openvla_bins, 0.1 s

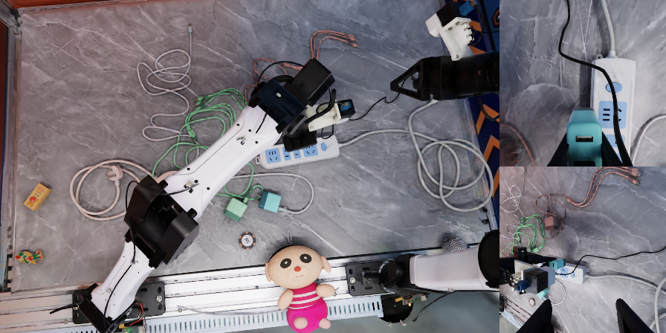R 292 -150 584, -48 -9 87, 87 -15 47, 60. L 123 -79 724, 37 9 93, 21 96 -17, 25. Camera 768, 0 -18 -98

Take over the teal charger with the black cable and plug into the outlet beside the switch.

128 128 128 128 128 128 164 128 128 128 128 128 128 0
